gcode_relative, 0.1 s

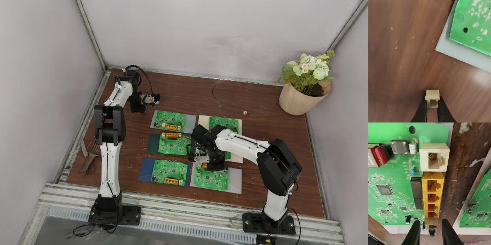R 220 -106 36, -3 -22 -98, 100 -9 -1, 28. L 512 275 17, 12 -16 -98, -96 -26 -8, 15. Camera -149 36 959, 54 2 -84, 5 -100 2

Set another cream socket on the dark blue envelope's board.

T1 G91 G1 X8.5 Y-2.9 Z15.4 A0.5 B-0.9 C-1.5 S28.5
T2 G91 G1 X-8.3 Y-3.3 Z12.6 A0.0 B0.2 C-0.7 S10.9
